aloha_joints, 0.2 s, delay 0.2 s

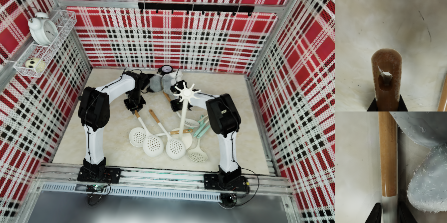R joints 29 121 81 -23 -8 3, 420 -48 18, 33 33 -89, 48 -86 -14, 20. L joints -24 117 94 -75 -5 -57, 337 175 75, -8 13 -99, 54 -83 -15, 20. Camera -196 -35 885, 56 3 -83, 6 -100 1
[-0.411, 2.037, 1.647, -1.302, -0.082, -0.994, 0.21, 0.510, 2.111, 1.415, -0.409, -0.132, 0.053, 0.22]

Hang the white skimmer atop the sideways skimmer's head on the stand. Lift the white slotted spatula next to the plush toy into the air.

[-0.538, 1.774, 1.597, -1.320, -0.267, -0.825, 0.00, 0.454, 2.013, 1.536, -0.804, -0.190, -0.161, 0.00]
